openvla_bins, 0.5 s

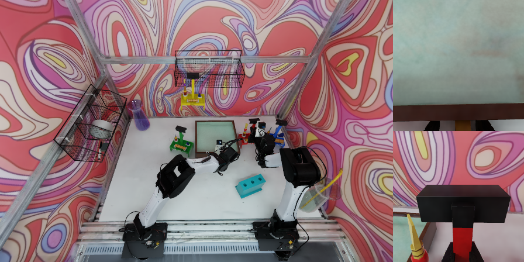R 345 -16 982, -8 -71 70, 100 -7 5, 14. L 125 159 976, -1 -6 100, 100 1 1, 33. Camera 885, -1 -64 -77

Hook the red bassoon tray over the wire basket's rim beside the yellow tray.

128 128 129 128 129 127 0 128 128 128 128 129 129 92
